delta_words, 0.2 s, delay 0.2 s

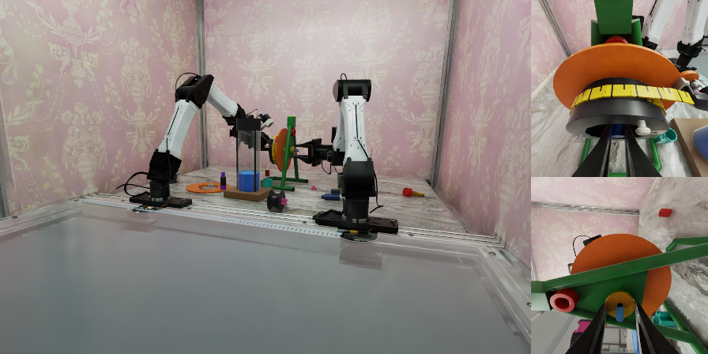R 125 126 1212, -85 0 53, 3 100 5, 37. L 34 120 1257, 85 35 -38, -42 2 -91, 16. Camera 273, 0 19 98, 100 0 0

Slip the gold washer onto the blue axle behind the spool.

R left 10 up 1 tipnear 1 cw 2 close 37 L right 1 up 2 near 4 tipnear 1 cw 1 close 16
